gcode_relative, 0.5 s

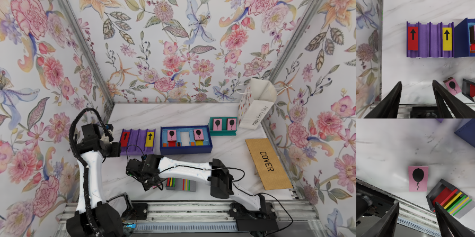R 121 172 93, 14 7 -99, 50 -87 1, 69. L 240 375 191, 47 1 -88, 2 -100 0, 61. Camera -135 57 881, 64 0 -77, -1 -100 0

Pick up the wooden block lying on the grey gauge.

T1 G91 G1 X-0.2 Y-0.4 Z0.3 A-0.3 B0.4 C0.1 S70.2
T2 G91 G1 X0.0 Y0.0 Z0.4 A0.1 B-0.1 C0.0 S62.1
